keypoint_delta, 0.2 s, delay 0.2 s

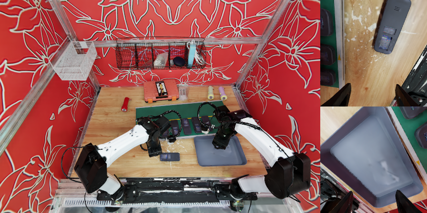R 301 743 320, 0 100 -1, 54 1 84, 66. L -46 754 291, 3 100 3, 25 3 -97, 66. Camera 864, -2 79 61, 100 2 0

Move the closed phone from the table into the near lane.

R432517490511500499491499500 L423484503529503524486495516
